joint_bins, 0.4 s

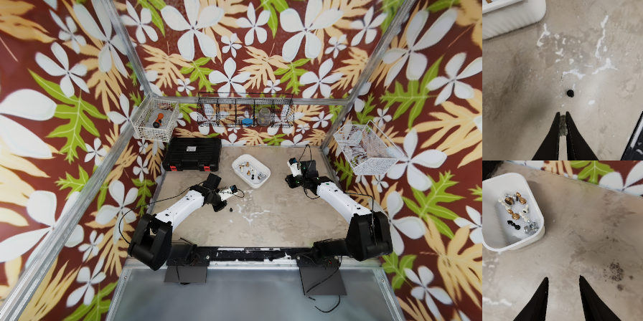R joints 10 81 54 -24 -6 -7, 368 -215 138, 59 21 -78, 34 -94 0, 45. L joints -24 77 46 -38 17 38, 242 144 85, 19 -41 -89, -90 -43 1, 10. Camera -116 66 895, 63 -1 -78, 0 -100 1

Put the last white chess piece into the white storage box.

128 128 128 128 128 128 127 125 138 147 125 124 115 1
